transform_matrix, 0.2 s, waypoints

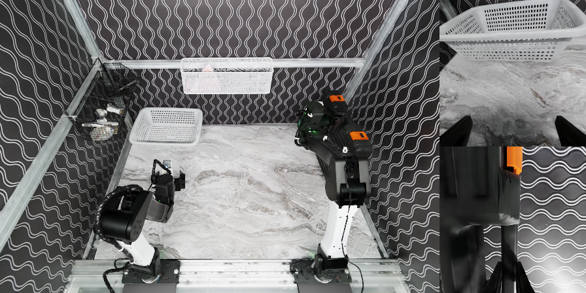R 516 -450 290, 28 -96 -1, 2 0 100, 16. L 379 286 78, 92 14 -38, 11 -99 -11, 93. Camera -127 54 904, 62 0 -78, 0 -100 -1
right matrix: 0.960 0.020 0.278 0.516 0.279 -0.001 -0.960 -0.450 -0.019 1.000 -0.007 0.290; gripper: 0.016
left matrix: 0.387 0.106 0.916 0.379 -0.060 -0.988 0.140 0.286 0.920 -0.109 -0.376 0.078; gripper: 0.093

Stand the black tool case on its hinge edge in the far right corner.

right matrix: 0.962 0.024 0.270 0.514 0.270 0.000 -0.963 -0.451 -0.023 1.000 -0.007 0.269; gripper: 0.000
left matrix: 0.387 0.106 0.916 0.379 -0.061 -0.988 0.140 0.286 0.920 -0.110 -0.376 0.078
